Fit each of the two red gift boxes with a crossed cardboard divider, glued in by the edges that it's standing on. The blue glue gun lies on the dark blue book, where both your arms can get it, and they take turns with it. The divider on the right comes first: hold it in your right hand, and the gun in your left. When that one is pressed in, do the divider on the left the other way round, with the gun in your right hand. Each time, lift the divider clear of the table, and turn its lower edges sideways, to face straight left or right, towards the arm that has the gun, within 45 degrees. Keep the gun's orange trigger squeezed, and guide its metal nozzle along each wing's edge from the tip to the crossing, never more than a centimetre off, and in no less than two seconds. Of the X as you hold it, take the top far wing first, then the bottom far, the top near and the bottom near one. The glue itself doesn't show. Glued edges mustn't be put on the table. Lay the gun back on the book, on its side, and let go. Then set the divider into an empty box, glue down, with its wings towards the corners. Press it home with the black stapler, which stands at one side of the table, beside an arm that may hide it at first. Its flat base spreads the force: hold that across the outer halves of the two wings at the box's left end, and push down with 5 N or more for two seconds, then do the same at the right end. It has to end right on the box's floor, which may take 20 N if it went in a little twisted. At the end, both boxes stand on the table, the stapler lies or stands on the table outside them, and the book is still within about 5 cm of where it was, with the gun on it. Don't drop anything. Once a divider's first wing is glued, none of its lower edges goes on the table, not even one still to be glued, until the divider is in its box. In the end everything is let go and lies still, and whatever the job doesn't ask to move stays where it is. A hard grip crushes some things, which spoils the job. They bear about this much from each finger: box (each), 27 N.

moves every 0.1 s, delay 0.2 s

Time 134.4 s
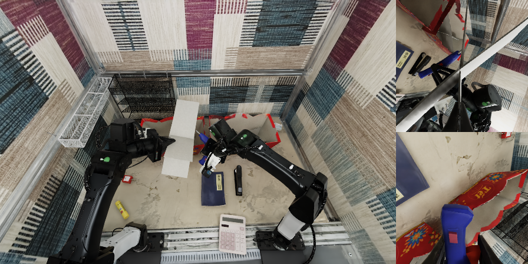C550 R504663352449581529423442526039 L476627347573543553520412544002

R499497489503497500490
R498497490504497500490
R497497490504496500490
R498498489504496500490
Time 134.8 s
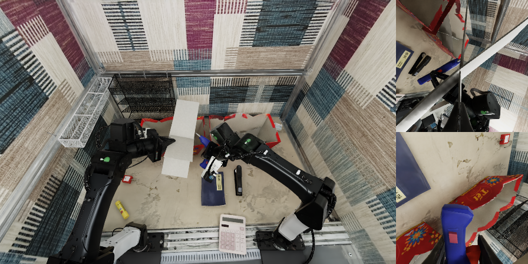C550 R505661348447580530422441522039 L476627347573543553520412544002

R498497490504497501490
R498497491504497501490
R498497492504497501490
R497498495503498501490
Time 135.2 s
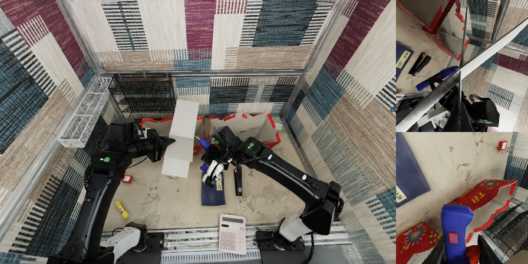C550 R505660344446579530422440517039 L476627347573543553520412544002

R497499496503498501490
R497499496503498501490
R497499496502498500490
R497499497502499501490
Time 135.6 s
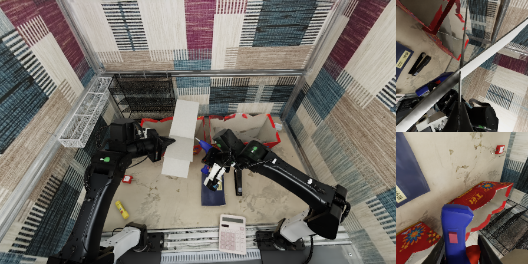C550 R506659340445577531422439513039 L476627347573543553520412544002

R497499498502499501490
R498500499
R497500501
R496501502
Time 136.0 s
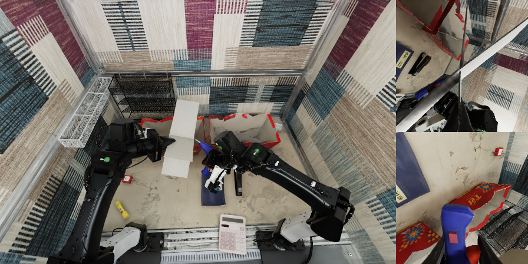C550 R506658338444577531422438511039 L476627347573543553520412544002

R496502503
R496502503
R496502502
R497503502
